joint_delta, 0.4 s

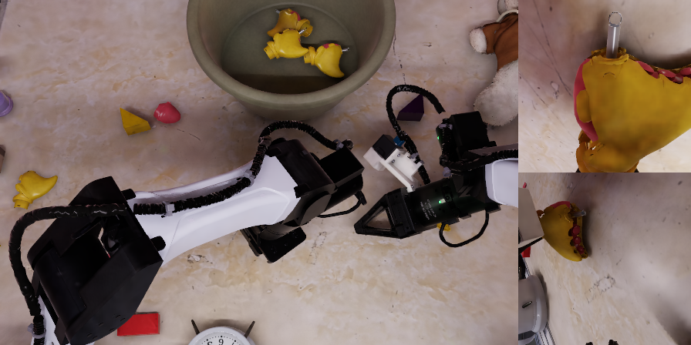R joints 10 103 47 -33 -55 -13, 244 -123 48, -13 80 -58, 33 -52 -79, 11. L joints -55 121 89 -69 -17 -5, 237 46 46, 11 31 -94, -78 -57 -27, 22. Camera -7 -1 850, 39 4 -92, 2 -100 -4

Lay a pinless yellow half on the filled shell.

R500500500500500500499 L504508494518505510494
